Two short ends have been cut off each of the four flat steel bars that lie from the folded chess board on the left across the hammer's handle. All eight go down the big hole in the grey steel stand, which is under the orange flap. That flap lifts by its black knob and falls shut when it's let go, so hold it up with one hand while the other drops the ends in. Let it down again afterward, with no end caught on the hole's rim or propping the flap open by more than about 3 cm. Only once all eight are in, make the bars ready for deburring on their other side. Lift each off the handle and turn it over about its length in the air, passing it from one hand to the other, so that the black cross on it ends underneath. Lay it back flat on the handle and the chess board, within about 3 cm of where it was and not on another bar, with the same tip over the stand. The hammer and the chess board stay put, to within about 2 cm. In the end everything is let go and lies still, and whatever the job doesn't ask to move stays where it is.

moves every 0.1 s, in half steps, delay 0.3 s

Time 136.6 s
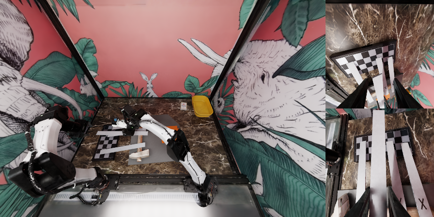C551 R434667330443582492501510600030 L379659331514594530506469595049

R524554477495496478490
R520550479490498482490
R518552478489500484490
R515552476488500485490
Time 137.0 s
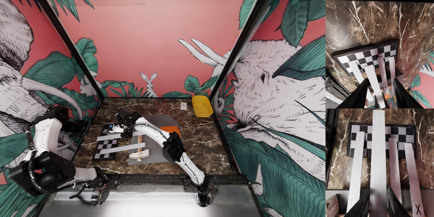C551 R432672329451587499491497600030 L379660330515595528505471596049

R513554475488500485490
R513550475488500485490
R513542475488500485490
R514542473488500485490
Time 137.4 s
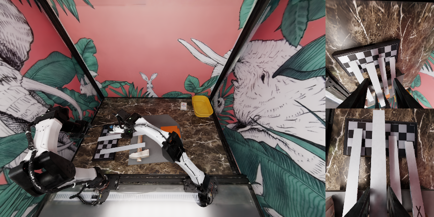C551 R432674329452588499491496599030 L379660329516595527504472596049

R515542472486500484490
R517540473486500484490
R517540473486500484490
R517538473486500484490
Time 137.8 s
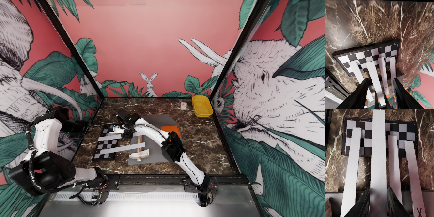C551 R431675330452588500491495599030 L379660329516595527504472596049

R517532473487500487490
R516520477488500488490
R514508485493500493490
R510502492495500497490
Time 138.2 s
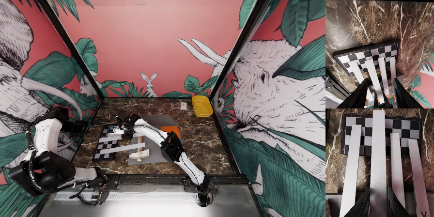C551 R432679328455589498490498599030 L379660329516595527504472596049

R504500498
hold
hold
R497508498
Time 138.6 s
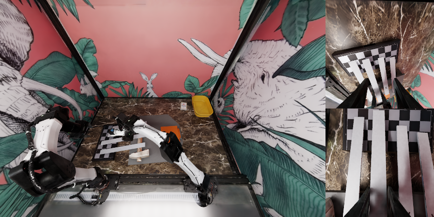C551 R433680326458591496490500600030 L379660329516595527504472596049

R494518494
R490524496
R487522499
R480512502
R478516501
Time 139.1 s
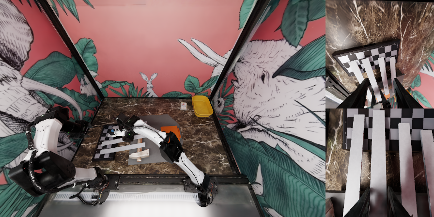C551 R434683325460591494490503600030 L379660329516595527504472596049

R481518500
R486520500
R487516502
R490512501
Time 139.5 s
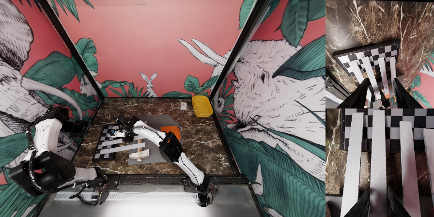C551 R433684325459591494490502600030 L379660329516595527504472596049

R493512500500500500514
R493512500500500500510
R496510500500500500509
R500512500
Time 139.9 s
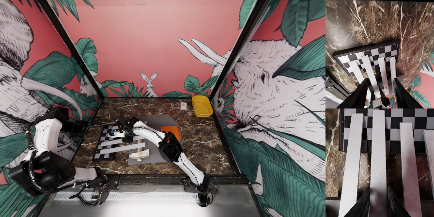C551 R432685325458590494490502600030 L379660329516595527504472596049

R503514499
R506514499
R516486501
R527454502
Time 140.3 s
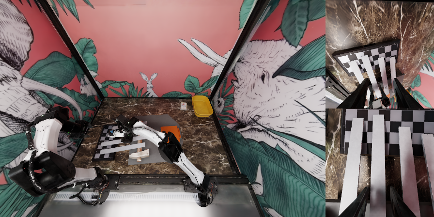C551 R430684326456589495490501599040 L379660329516595527504472596049

R528442503
R548432506495506504500 L529506506493498503500
R570430508488512509500 L557512514488494504500
R588424510483516513500 L577518520484492507500
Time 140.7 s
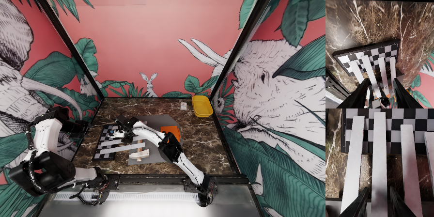C551 R431683325457590494490502599040 L379660329516595527504472596049

R588410521485520521500 L578520522483486508500
R583414521484520526500 L569524522482480510500
R580426514483518527500 L566526522481478512500
R580438512481518526531 L566532522479476511500
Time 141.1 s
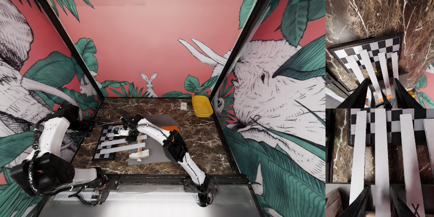C551 R441680325457590489495510599040 L389662331515597521508477597049

R580444512481518526531 L568538523477476511500
R580444512481516526516 L566534527481476512500
R582446508483516527500 L565532528483476513500
R585446508483516527500 L565530531484476514500
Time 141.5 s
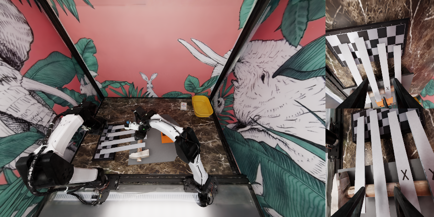C551 R457673329447583485507522597070 L404667334509599511505488599049

R584450505483516527500 L566534529484478514500
R583452507483516527500 L560546525489480510500
R584456505483514527500 L551558520493484507500
R583460502483512524500 L547562520497486505500
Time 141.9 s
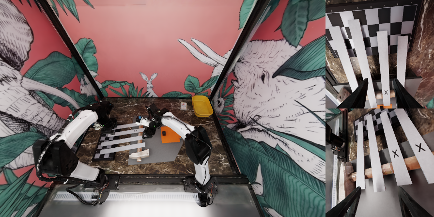C551 R470670332438576483516534593070 L416672338503600502500498600049

R585462499483512524500 L529550513497490505500
R587464493483512524500 L514534508498492503500
R583466488484510523500 L504516505498494503500
R560466483488506519500 L502512501498496503500
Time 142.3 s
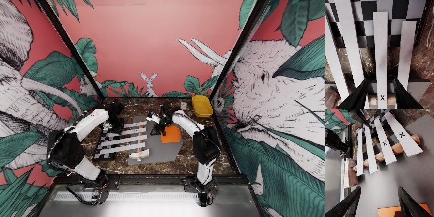C551 R482669336430569483522544587070 L423679340501600500496500600049

R549468481489502517500 L501510498495496504500
R541470479491502515500 L499510497495496504500
R541474479491502515500 L500510496495498504500
R541478483492504514500 L500508496
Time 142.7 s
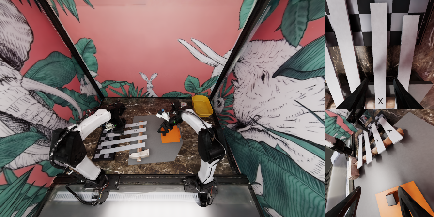C551 R494668339423562484526553581070 L424681341501600501495499600049

R535480482491502511500 L499504497
R527482479492502509500
R524484480492502509500
R523486481492502509500
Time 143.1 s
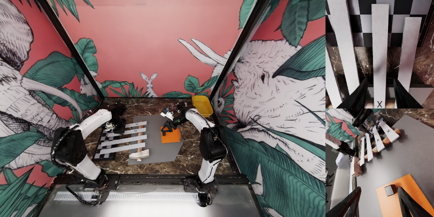C551 R500666339420558484525556579070 L424682341500600500493500600049

R525488483490502508500
R523488481490502508500
R516490482491500506500
R511492483491500506500
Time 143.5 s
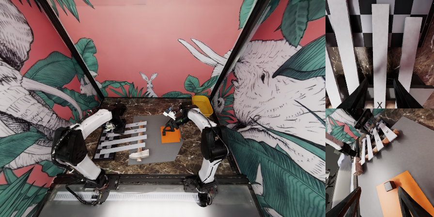C551 R503665340418555485525558577070 L424682341500600500493500600049

R508492484494500506500
R507494485494500506500
R507494485494500506500
R507494485495500504500
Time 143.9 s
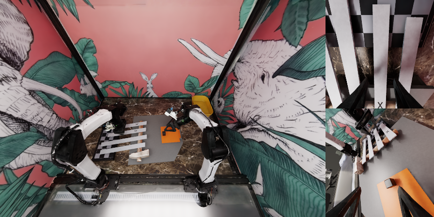C551 R504665339417554485525560576070 L424682341500600499493501600049

R507496485493500503500
R505496489
R503496492
R500496496
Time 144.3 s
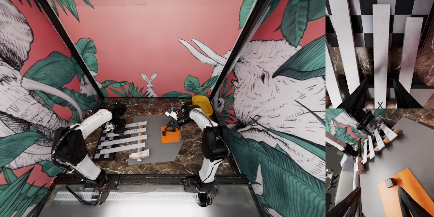C551 R505665339417553484524561576070 L424682341499600499493501600049

hold
hold
hold
hold
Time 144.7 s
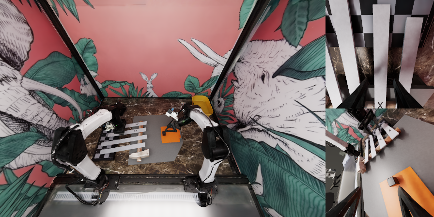C551 R505664337416552483523563574070 L424682341499600499493501600049

L502512501
L501524498
L501534498
L501542498
L501536503
L501530506
L503520507504500498490
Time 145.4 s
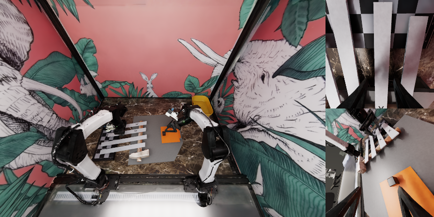C551 R505664337416552483523563574070 L424685340499600498493502600049

L501512506503500499490
L501508503503500499494
L499508502
L500506500
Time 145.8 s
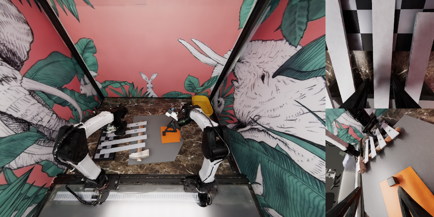C551 R505664337416552483523563574070 L424688340499600498493502600043

L500506500
L498506499500500500460
L500502500500500500460
L499502497500500500470
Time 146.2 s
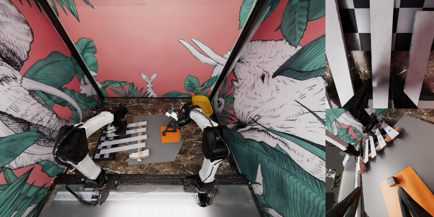C551 R505664337416552483523563574070 L424689340500600499493501600040

L501502498500500500470
L500502500500500500470
L498472499
L500442500
L500418500
L503410507516506493490
L503414507532512487490
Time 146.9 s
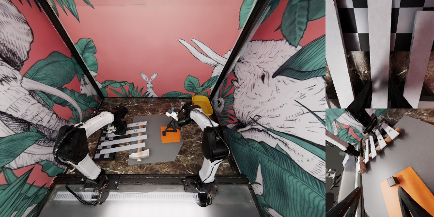C551 R505664337416552483523563575070 L424688340499600498493502600030

L506420501544518482490
L514422508550522479490
L519426526555524475490
L523430538556524474490
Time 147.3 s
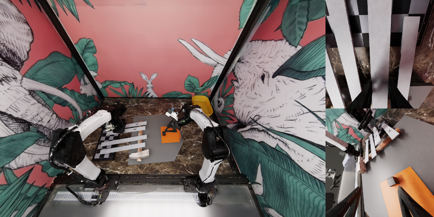C551 R505664337416552483523562575070 L424680340501600504496496600030

L528430546559524473490
L532426551562526472490
R480492506490508508500 L537422554565526472490
R459484512479518515500 L539418559567526471490
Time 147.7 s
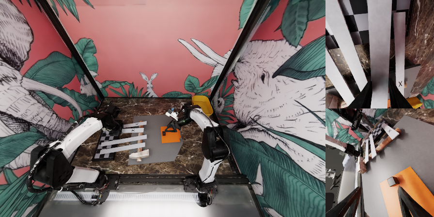C551 R505664337416552483523562575070 L425674338510597522506477597030

R440474517471526524500 L543416564570526470490
R429466520466528528500 L546412566573526470490
R426460525466530533500 L549408568574528471490
R426456532466532533500 L550402571576528469490
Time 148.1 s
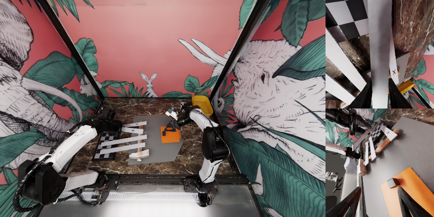C551 R503664338414549485526567569070 L428671340523589540512457589030

R427456535465532535500 L551396574578528468490
R424452540467532534500 L551392574581528468490
R423448544471532536500 L555386571584528467490
R422444546472532537500 L555380571587528467490
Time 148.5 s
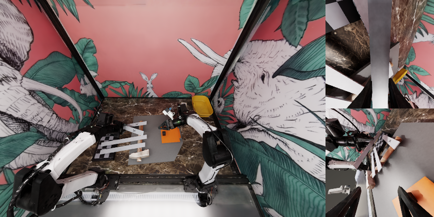C551 R492662339407535492527584548070 L433670345538575555516437576030

R424440547475532536500 L555374571589528466490
R426440551476536535500 L553372570591530467490
R428448552475538534500 L552376568591530467490
R428466552470540533500 L551372562591530467490
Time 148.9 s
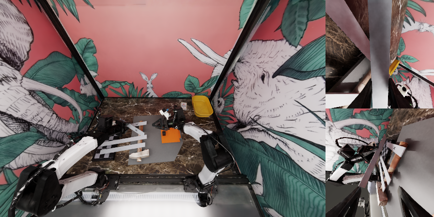C551 R482659341403523499522593528070 L438669349550559563515422561030

R429480550467540531500 L551366558594530466490
R452486543478532524500 L538364545582522473490
R457486544478534524500 L537360539583522472490
R473486540488528519500 L526364526573518477490
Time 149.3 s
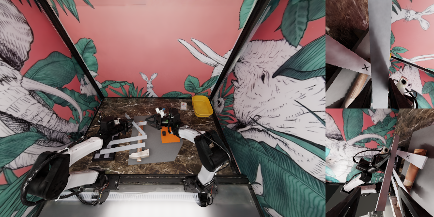C551 R469653345401510511511599508070 L445670357564536568510408539030

R467494538493522515500 L522378518561514481490
R461498532501514510500 L514388508549510486490
R458496533505510508500 L510394506543508487490
R458490533507510507500 L509404505540508489490
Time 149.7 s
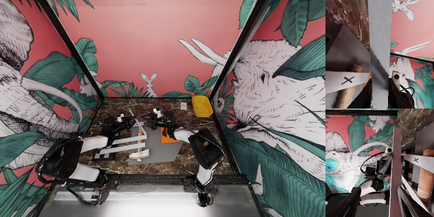C551 R464652347402505520505600497070 L448666361570520569505403523030

R464484532510510506500 L507410504537506490490
R469490528509508505500 L506416506534506491490
R472496527507508504500 L503426507530502493490
R473500525505508503500 L500436507525500494490
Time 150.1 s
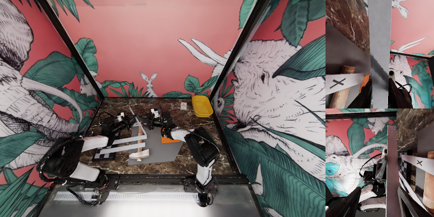C551 R459652349403504522503600494070 L449662361572514568503401517030

R473502525505508503500 L499448506521498497490
R472502523505506503500 L498464503514498497490
R477504519505506503500 L498480503508500498490
R485504521505506503500 L499496502
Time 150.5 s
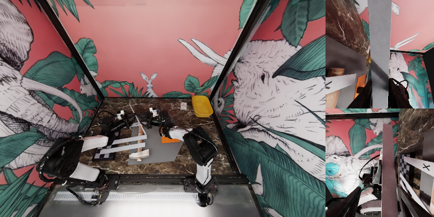C551 R457651350403503523502600496070 L450656362573506568501400508030

R490504520505506503500 L497506501
R490502520505506503500 L496508502
R490502520505506503500 L496508502
R490502520505506503500 L499508502
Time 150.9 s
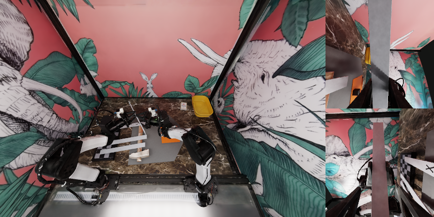C551 R455651350403503523502600496070 L450651362574501568500400502030

R491500515505506503500 L500508500
R494494510505504503500 L500508500
R495488504505502503500 L500508500
R497488501505500503500 L500508500
